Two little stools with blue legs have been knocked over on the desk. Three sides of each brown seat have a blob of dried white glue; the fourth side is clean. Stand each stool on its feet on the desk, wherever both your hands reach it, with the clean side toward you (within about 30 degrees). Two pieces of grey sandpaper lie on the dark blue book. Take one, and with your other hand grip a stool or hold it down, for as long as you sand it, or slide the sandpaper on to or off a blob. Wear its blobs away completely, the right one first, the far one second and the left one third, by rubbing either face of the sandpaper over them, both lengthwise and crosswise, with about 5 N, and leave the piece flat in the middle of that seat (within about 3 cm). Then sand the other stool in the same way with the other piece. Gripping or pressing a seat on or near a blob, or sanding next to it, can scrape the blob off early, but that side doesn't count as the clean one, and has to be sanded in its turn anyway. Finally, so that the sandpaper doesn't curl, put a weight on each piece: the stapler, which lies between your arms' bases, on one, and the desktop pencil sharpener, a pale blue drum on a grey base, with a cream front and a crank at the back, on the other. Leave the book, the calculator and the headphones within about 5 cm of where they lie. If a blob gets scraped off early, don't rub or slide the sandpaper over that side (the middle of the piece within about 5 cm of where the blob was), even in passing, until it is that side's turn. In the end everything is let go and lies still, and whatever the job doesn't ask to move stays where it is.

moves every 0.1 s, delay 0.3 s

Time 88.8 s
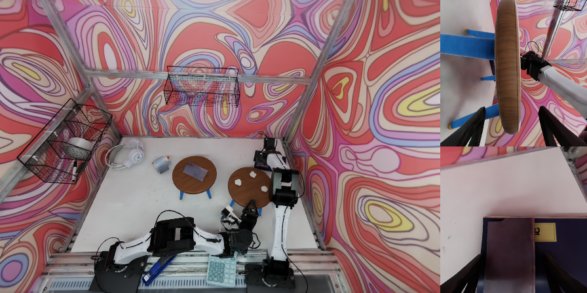C548 R576720430514580558597500477081 L540693343534501594502400501073

R499503500497500500492
R499503501498500500492
R499503502499500500492
R499503502500500500492
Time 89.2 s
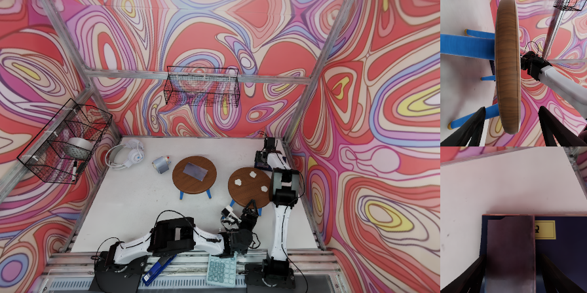C548 R576720429513582555597500478069 L540693343534501594502400501073

R499503502500500500495
R499503502500500500495
R499503502500500500506
R499490507504499500490 L500500500500499500491
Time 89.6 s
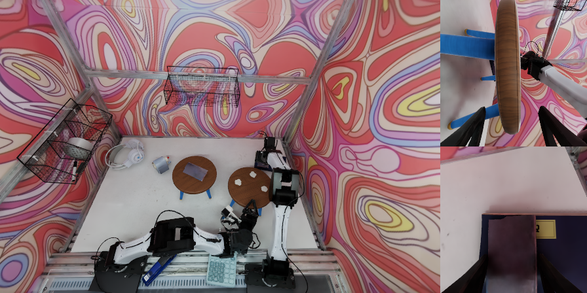C548 R576720429513583555597500478068 L540693343534501594502400501073

R499477513508499499490 L500500500500499500491
R499466513508499499490 L500500500500499500482
R499455514509499499490 L499501500500499500482
R499440513509499499490 L499501500500500500482
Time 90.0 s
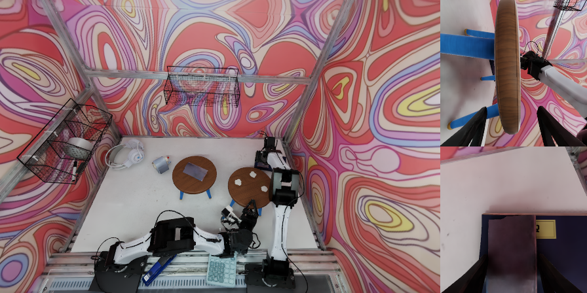C548 R576720429513583555597500478068 L540693343534501594501400501065

R499427514511499499490 L499501500500500500482
R500430517512499498490 L499500500500500500482
R500437517513499498490 L499500500500500500482
R502431508512496497490 L499500500500500500482
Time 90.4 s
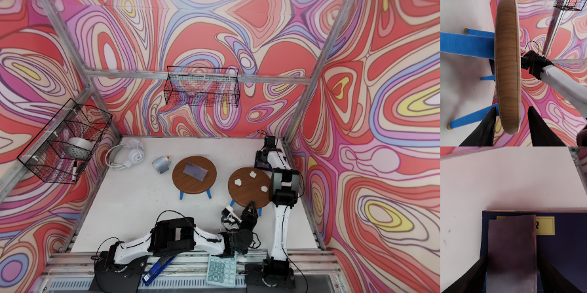C548 R576716428512585551597500478068 L541693343534501594502400501033

R503422501511493496490 L499500500500500500485
R504421504513493496490 L499499500500500500486
R504421511516495496490 L499499500500500501491
R502428517518497497490 L499499500500500501491
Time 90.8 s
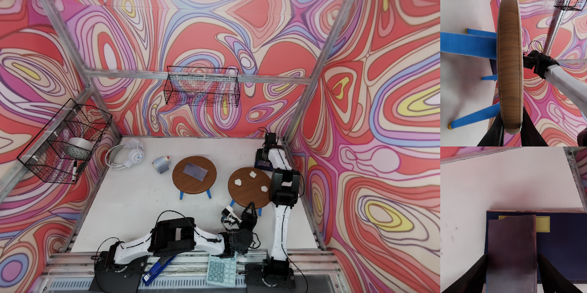C548 R576715425511588547598499480068 L541694343534501594501400501020

R502427512516495496490 L499499500500500501491
R504420501515491495490
R505420503515492495490
R505423507517494496490
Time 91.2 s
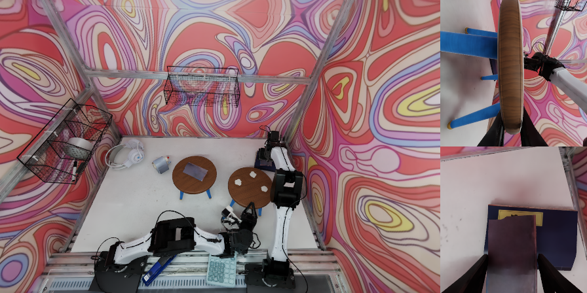C548 R576710423510588547599498483068 L541694343534501594501400501020

R506426500515492495490
R505433495512490495490
R505429485511487494490
R505423479512485493490
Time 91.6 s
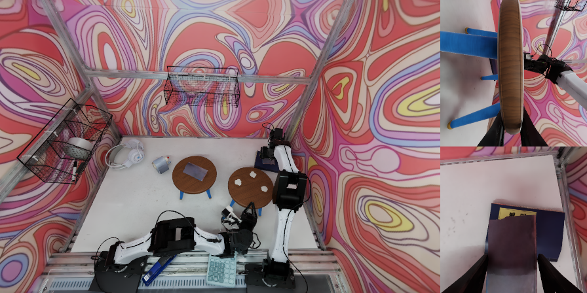C548 R578701421509587548599496489068 L541694343534501594501400501020

R503430486513488494490
R501433489514488494490
R497438486513488493490
R495441475512486492490
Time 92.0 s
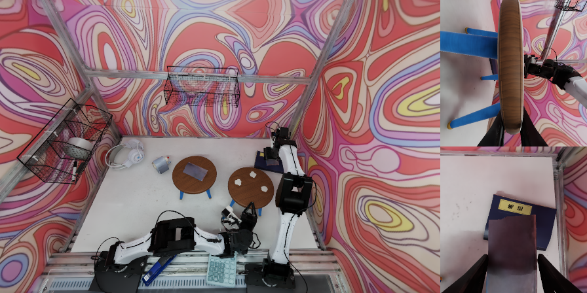C548 R580693413506588547600493500068 L541694343534501594501400501020

R495437472512487492490
R491434472514486493490
R488437472515486494490
R485445471514486495490
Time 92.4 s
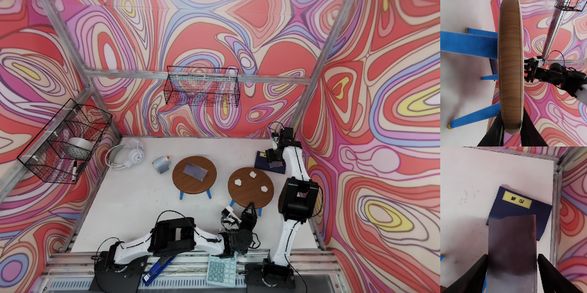C548 R579687404504589546599490512068 L540694343534501594501400501020

R482452470513486497490
R479455471514486499490
R477458471514487501490
R474461471515487504490
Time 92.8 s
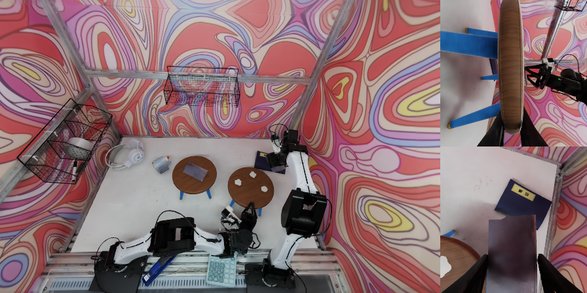C548 R575679391500588548596487524068 L540694343534501594501400501020

R473464471515487506490
R474468473515488507490
R474473474516488507490
R475478473516489507490
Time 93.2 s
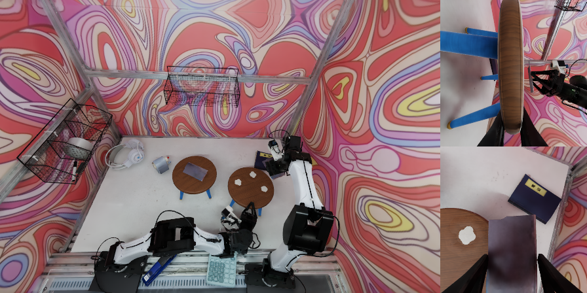C548 R569677380491587548594491533068 L540694343534501594501400501020

R479479479516491506490
R486483490517493504490
R492490498516495502490
R497496503515497500490
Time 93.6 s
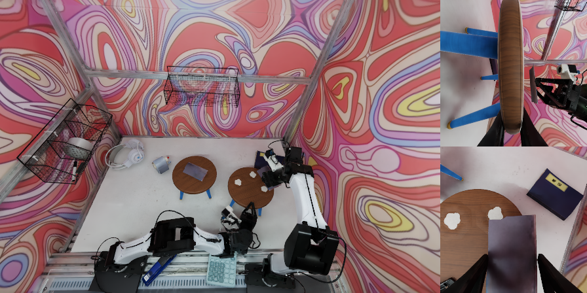C548 R560679366478585547591501541068 L540694343534501594501400501020

R499495507515498499490
R500490511516498498490
R501486513517498498490
R501485513516498498490
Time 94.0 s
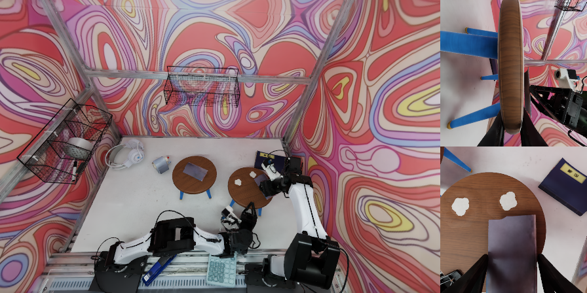C548 R559686361475586545591504542068 L540694343534501594501400501020

R501485513515498499490
R500487512513498499490
R500490509511498499490
R499493507509499499490
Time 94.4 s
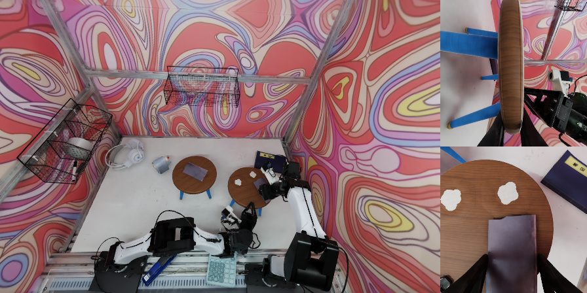C548 R559690361476585547591503542068 L540694343534501594501400501020

R499494506508499499490
R499496505507499499490
R499499504505499499490
R499501502504499500490
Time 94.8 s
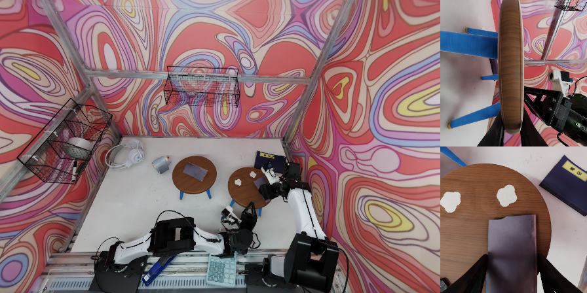C548 R559690362475584549591502542068 L540694343534501594501400501020

R498503501503499500490
R498503501
R498503501
R499503501
R499503501
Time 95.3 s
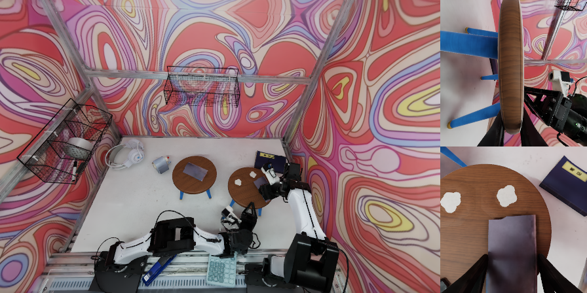C548 R559690362475583549591503542068 L540694343534501594501400501020

R498503501
R499503501
R499503500
R499503500
R499503500502499499514
R500503500502499499506
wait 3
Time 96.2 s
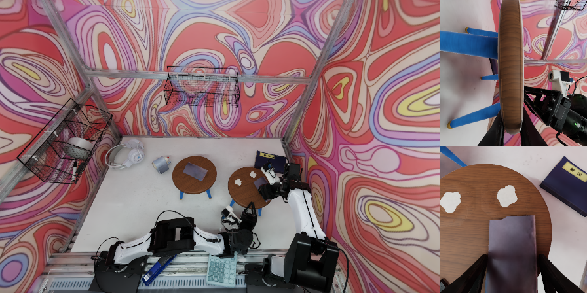C548 R559690362474583550590502543076 L540694343534501594502400501020

hold
hold
R501501499
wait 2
R501501499501500499495
R501501500501500499495
R501501500501500499492
R500501499501500499492
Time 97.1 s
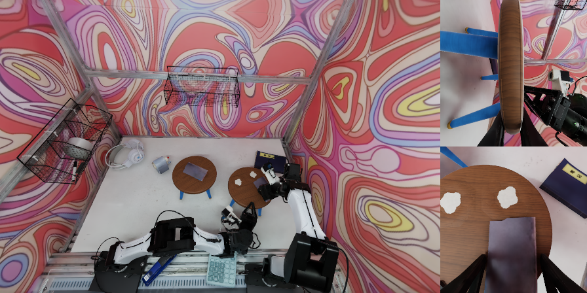C548 R559690362474582550590502543071 L540694343534501594502400501020

R500501499500500499492
R500501498500500499495
R500501498500500499495
R500501498500500499506
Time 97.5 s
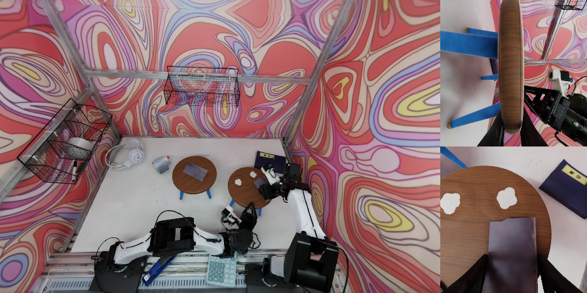C548 R559690363474582550590502543068 L540694343534501594502400501020

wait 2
R486500493499499503490
R471499488498498507490
R460498483497497511490
R462498483497496511490
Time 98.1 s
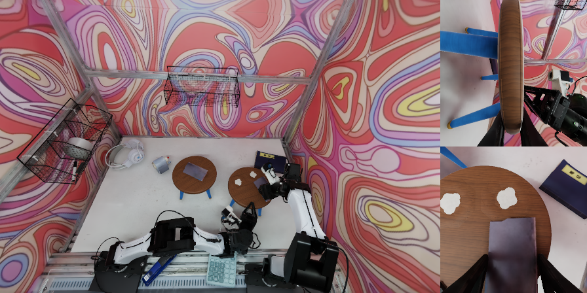C548 R559690363474582550590502543068 L540694343534501594502400501020

R467496484497497510490 L502500499
R474497486497499508490 L502500499
R492499491498502500490
R512502496499504493490
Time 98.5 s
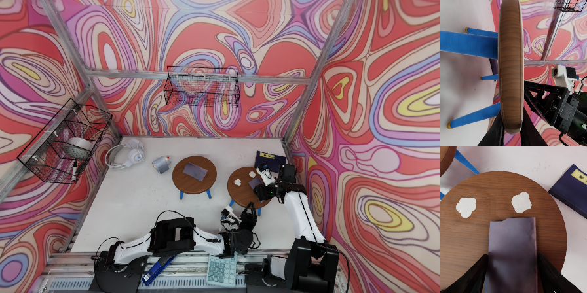C548 R552690361469581550589505546068 L540694343533501594502400501020

R523502500499506490490
R535503505500506488490
R545502509500506486490
R542502509500506487490
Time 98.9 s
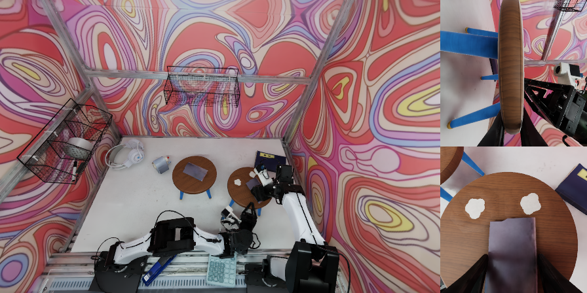C548 R550690361469581550589505546068 L540694343533501594502400501020

R538502507499505489490
R532500505499503491490
R514497500499501497490
R494495494499499503490
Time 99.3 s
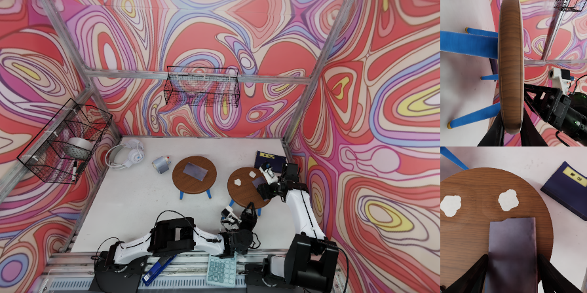C548 R558690364474582551590502544068 L540694343533501594502400501020

R485494491499498505490
R474493486498498508490
R461492480498497511490
R462493480498497510490
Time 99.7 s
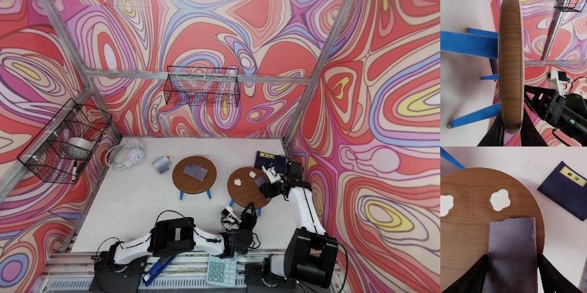C548 R561690364473582551590502544068 L540694343533501594502400501020

R466492481498498509490
R472495483498499506490
R494499486498502500490
R515504488497505493490
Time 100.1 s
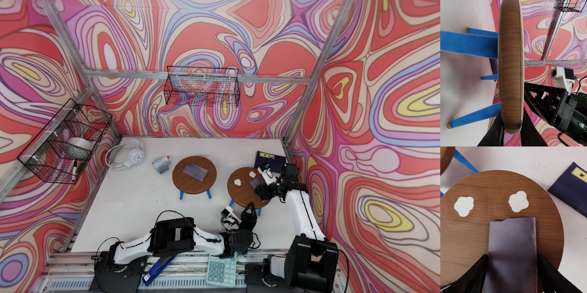C548 R553690361468581549588507546068 L540694343533501594502400501020

R531506492496507489490
R531508486495506489490
R529509480494505491490
R517491485497503494490
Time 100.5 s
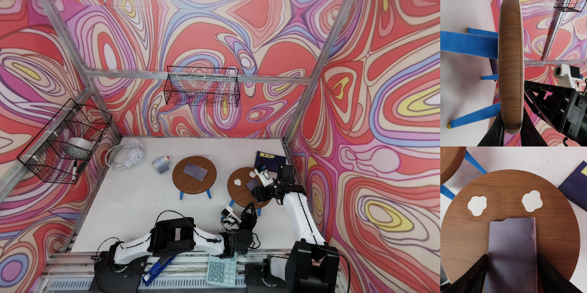C548 R552690359469582549589507546068 L540694343533501594502400501020

R508473492499502496490
R497468506501502497490
R488466521505501499490
R488470528509501499490
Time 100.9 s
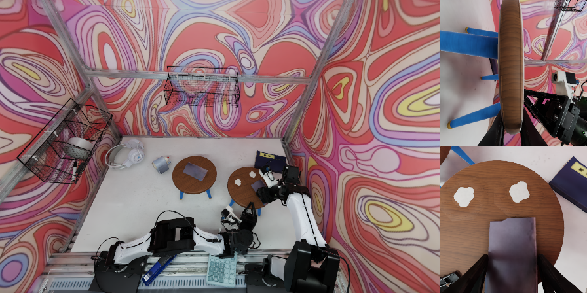C548 R556689356472585545590506544068 L540694343533501594502400501020

R488480531510501499490
R491485533511502499490
R495498530512502498490
R499511521511502497490
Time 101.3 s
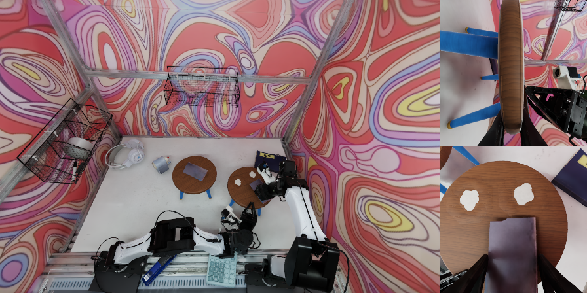C548 R553688359472587541589508544068 L540694343533501594502400501020

R516512515509504492490
R532508512506506488490
R532505509502506489490
R532504507500505491490
